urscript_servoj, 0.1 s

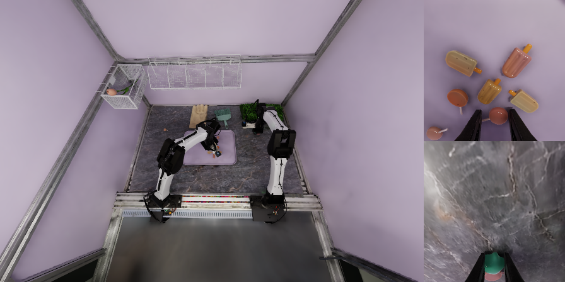R joints 0 141 120 -69 1 -77, 476 -304 15, -1 0 -100, 97 -24 -1, 23. L joints -37 129 100 -57 5 110, 348 27 23, -2 -11 -99, -55 83 -9, 31. Camera 0 0 850, 44 3 -90, 1 -100 -3
servoj([0.0061, 2.4667, 2.0934, -1.2036, 0.0091, -1.3501]) # right
rq_move(190) # right
servoj([-0.6384, 2.2454, 1.7431, -0.9940, 0.0885, 1.9171]) # left
rq_move(169) # left

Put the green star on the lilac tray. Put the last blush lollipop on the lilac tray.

servoj([0.0438, 2.3338, 2.0899, -1.2899, 0.0071, -1.2006]) # right
rq_move(205) # right
servoj([-0.6093, 2.1264, 1.7649, -1.0838, 0.0763, 1.8762]) # left
rq_move(145) # left
